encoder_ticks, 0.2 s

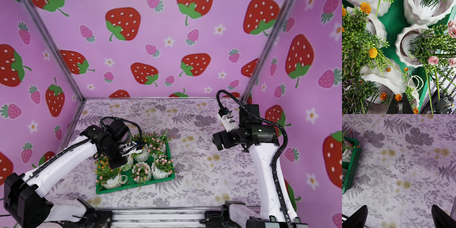R joints -3 67 77 -70 -14 -22, 269 -280 262, 49 21 -84, 38 -92 0, 91. L joints -32 79 68 -72 6 35, 206 159 154, 4 -15 -99, -92 -40 2, 8. Camera -122 -57 887, 64 0 -77, 0 -100 0
2012,2811,2929,1247,1894,1798,91,1688,2949,2825,1228,2114,2441,8

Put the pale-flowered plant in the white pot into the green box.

2012,2811,2929,1247,1894,1798,91,1695,2945,2752,1316,2124,2448,0
